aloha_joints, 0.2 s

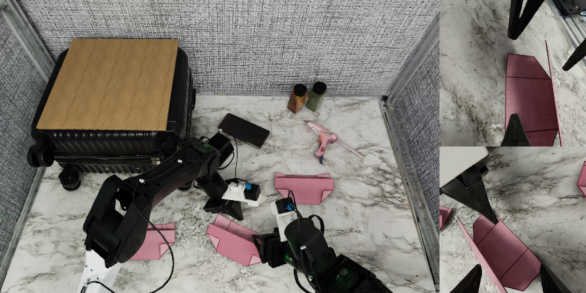R joints 39 60 24 -6 -2 27, 230 -112 85, 55 48 -69, 34 -88 -34, 63. L joints -36 133 105 -65 46 75, 287 -43 61, -44 -56 -70, -88 40 24, 0. Camera 2 -10 862, 53 2 -85, 2 -100 -1
[-0.621, 2.323, 1.840, -1.133, 0.802, 1.306, 0.00, 0.672, 1.055, 0.416, -0.103, -0.034, 0.468, 0.68]

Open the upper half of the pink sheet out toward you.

[-0.630, 2.455, 1.915, -1.229, 0.763, 1.500, 0.00, 0.744, 1.075, 0.394, -0.072, 0.046, 0.527, 0.69]
